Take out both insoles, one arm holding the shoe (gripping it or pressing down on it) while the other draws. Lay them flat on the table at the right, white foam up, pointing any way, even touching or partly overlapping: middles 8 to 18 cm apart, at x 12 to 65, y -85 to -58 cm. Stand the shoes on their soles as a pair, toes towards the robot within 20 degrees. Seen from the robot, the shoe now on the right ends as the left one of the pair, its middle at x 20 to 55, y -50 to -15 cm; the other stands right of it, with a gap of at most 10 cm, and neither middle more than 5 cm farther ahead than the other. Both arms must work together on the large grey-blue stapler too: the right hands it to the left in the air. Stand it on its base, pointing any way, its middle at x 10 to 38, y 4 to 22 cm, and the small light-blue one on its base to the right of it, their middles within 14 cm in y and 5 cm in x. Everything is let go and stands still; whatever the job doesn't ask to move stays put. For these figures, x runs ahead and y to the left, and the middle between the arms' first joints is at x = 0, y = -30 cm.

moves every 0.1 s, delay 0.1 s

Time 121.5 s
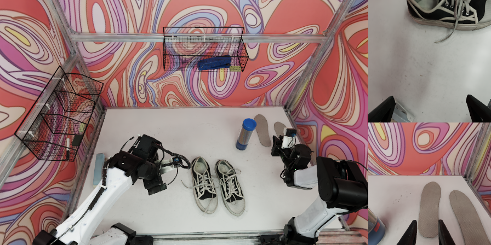C550 R609693391499521598600500501025 L476682336525592531532522408092

R499502484484500500540
R500498486485500500540
R500495488487500499540
R501493488487500499530
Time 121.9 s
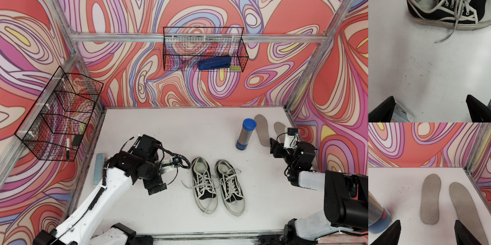C550 R609691387499532595600500501073 L476682336525592531532522408092

R500497490489500499520
R500496490490500500506
R500496491491500500500
R501493491492500499500
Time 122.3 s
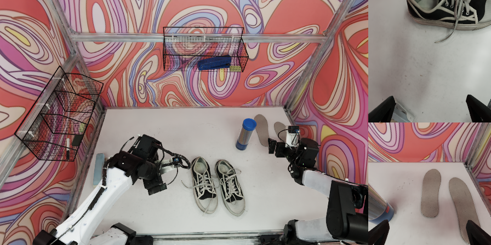C550 R609690384498541591600501502093 L476682336525592531532522408092

R501490493494500499500
R501489493495500499500
R500490492495500499500
R500488492495500499500
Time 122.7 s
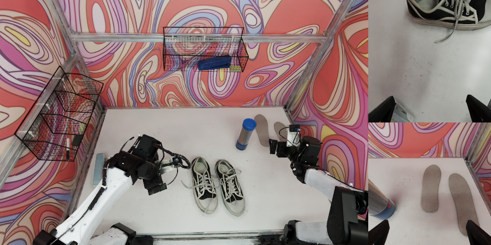C550 R609689383498545589600501502093 L476682336525592531532522408092

R500488493496500499500
R501490495497500499500
R501493496
R501493497
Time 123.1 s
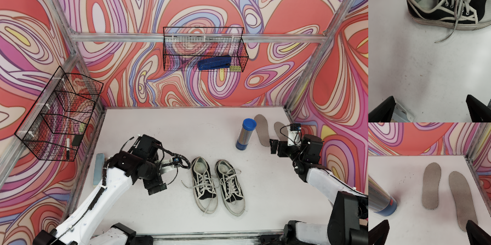C550 R609688382498548588600501502093 L476682336525592531532522408092

R500491498
R500490499
R501490499
R500494499
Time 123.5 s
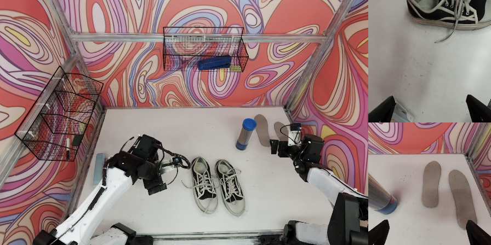C550 R609686381498548587600501502093 L476682336525592531532522408093

hold
hold
hold
hold
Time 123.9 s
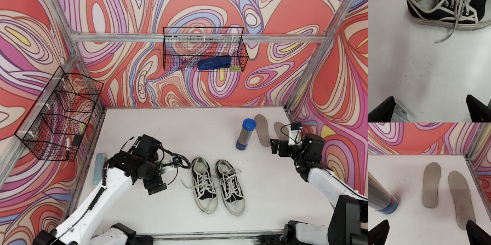C550 R609686381498549587600500502093 L476682336525592531532522408093

hold
hold
hold
hold
